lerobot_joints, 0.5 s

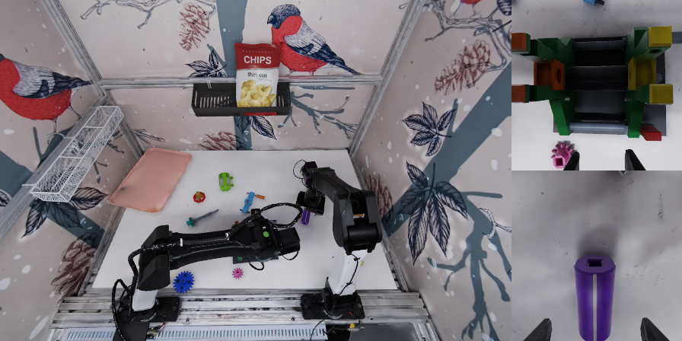R joints 5 108 75 -56 1 24, 339 -273 54, 1 -1 -100, -32 -95 0, 60. L joints -75 116 101 -75 -27 -79, 169 -51 135, 43 12 -89, 8 -99 -10, 33. Camera -127 -58 881, 64 0 -77, -1 -100 -1
{"right_j1.pos": 5.4, "right_j2.pos": 107.7, "right_j3.pos": 74.7, "right_j4.pos": -55.9, "right_j5.pos": 1.4, "right_j6.pos": 24.2, "right_grip.pos": 62, "left_j1.pos": -75.3, "left_j2.pos": 116.3, "left_j3.pos": 101.2, "left_j4.pos": -75.2, "left_j5.pos": -26.6, "left_j6.pos": -79.2, "left_grip.pos": 34}

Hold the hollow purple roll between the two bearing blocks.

{"right_j1.pos": 5.2, "right_j2.pos": 109.2, "right_j3.pos": 70.6, "right_j4.pos": -50.0, "right_j5.pos": 0.8, "right_j6.pos": 24.0, "right_grip.pos": 62, "left_j1.pos": -75.3, "left_j2.pos": 116.6, "left_j3.pos": 101.2, "left_j4.pos": -75.2, "left_j5.pos": -26.6, "left_j6.pos": -79.2, "left_grip.pos": 34}
